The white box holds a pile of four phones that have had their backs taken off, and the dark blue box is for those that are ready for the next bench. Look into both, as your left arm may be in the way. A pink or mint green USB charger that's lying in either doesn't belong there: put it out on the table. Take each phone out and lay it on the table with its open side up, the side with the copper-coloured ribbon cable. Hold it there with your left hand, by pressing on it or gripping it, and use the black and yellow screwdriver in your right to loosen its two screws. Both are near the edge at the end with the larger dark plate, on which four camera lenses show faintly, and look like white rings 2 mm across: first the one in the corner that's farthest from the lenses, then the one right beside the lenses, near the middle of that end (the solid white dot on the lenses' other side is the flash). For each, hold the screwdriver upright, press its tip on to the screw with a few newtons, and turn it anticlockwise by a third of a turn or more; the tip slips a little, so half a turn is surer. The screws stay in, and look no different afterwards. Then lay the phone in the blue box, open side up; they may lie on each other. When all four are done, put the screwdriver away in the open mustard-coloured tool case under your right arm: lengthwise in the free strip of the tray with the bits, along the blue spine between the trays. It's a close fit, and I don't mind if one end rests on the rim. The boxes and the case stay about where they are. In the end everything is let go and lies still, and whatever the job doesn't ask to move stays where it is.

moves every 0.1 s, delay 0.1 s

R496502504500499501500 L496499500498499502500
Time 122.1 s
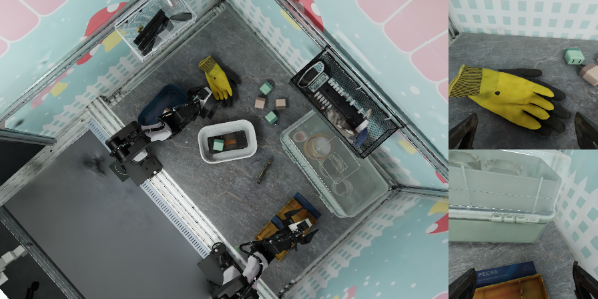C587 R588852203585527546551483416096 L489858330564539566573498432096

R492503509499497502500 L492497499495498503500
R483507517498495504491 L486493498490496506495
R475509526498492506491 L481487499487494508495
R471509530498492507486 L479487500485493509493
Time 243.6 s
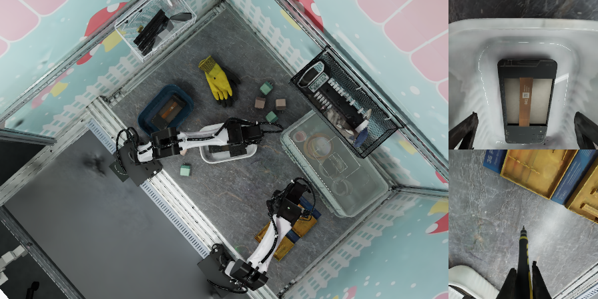C587 R553847219501600497469498405015 L516867282504600501520500402096

L511508501499500505500
L504507500499500504500
L500506499
L501507500
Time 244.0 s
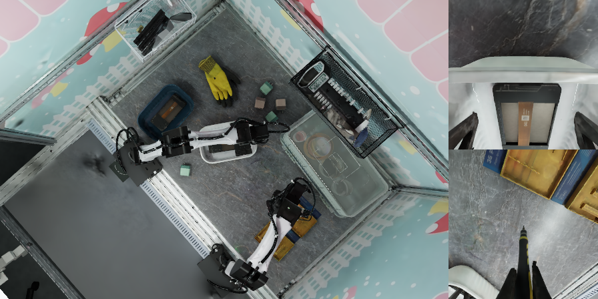C587 R553847219501600497469498405015 L519872282499600500519500402096

L503507500
L503507500
L503508500
L502509500
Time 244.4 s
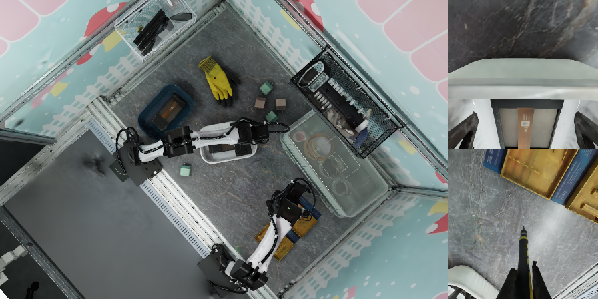C587 R553847219501600497469498405015 L519875283498600500519500402096

L500511499
L499509499
L499506499
L501503499
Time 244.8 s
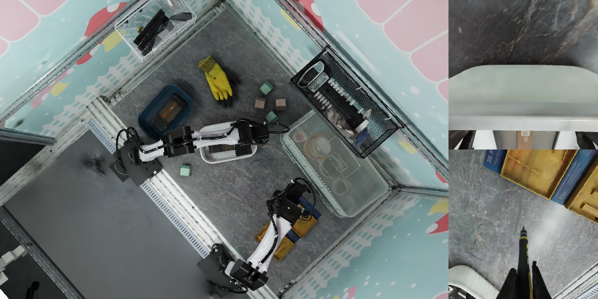C587 R553847219501600497469498405015 L520877283498600500519500402096

hold
hold
hold
hold
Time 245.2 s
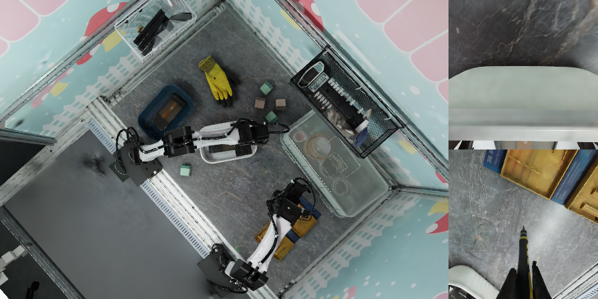C587 R553847219501600497469498405015 L520878282498600500519500402096

hold
hold
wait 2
L501499500500500500460
L501499500500500500460
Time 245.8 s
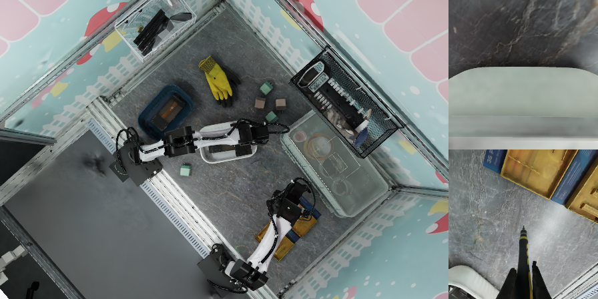C587 R553847219501600497469498405015 L520878282498600500519500402087

L501499500500500500460
L501498500500500500460
L501498500500500500460
L500498500500500500460
